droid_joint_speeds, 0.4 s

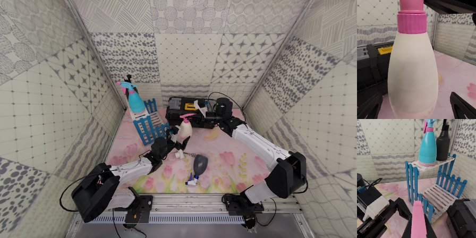R joints 25 93 79 -2 -55 -13, 357 8 331, 17 97 -16, 98 -17 -1, 10. L joints -39 80 31 44 2 1, 326 35 213, 75 -65 -9, -66 -75 0, 92. Camera -46 61 801, 64 0 -77, 0 -100 0

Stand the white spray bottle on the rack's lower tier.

[0.00, 0.00, 0.00, 0.00, 0.00, 0.01, 0.95, 0.00, 0.18, 0.15, 0.02, 0.00, 0.00, 0.00]
